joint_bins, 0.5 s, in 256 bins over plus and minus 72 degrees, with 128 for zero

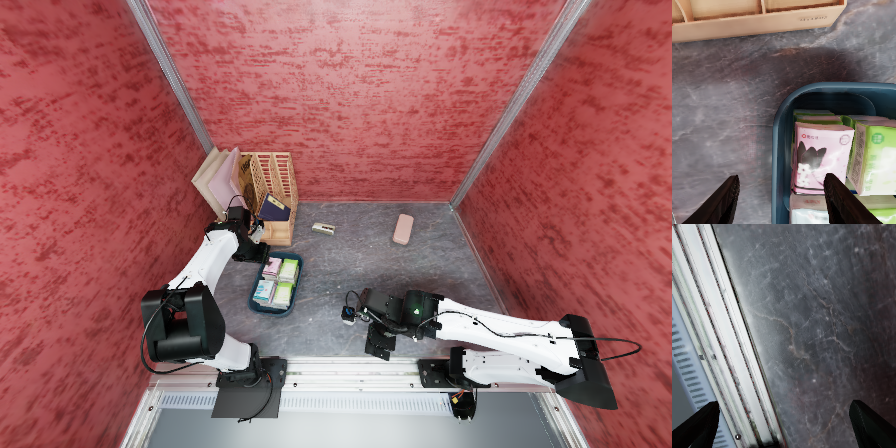R joints 69 76 59 -58 -2 -6, 91 -53 131, 5 23 -97, 97 -25 -1, 89. L joints 7 91 71 -56 3 11, 333 333 130, 24 -2 -97, -10 -100 0, 59. Camera -50 58 797, 63 -1 -77, 0 -100 1

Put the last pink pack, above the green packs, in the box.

128 128 128 128 128 128 255 139 131 135 123 131 139 170
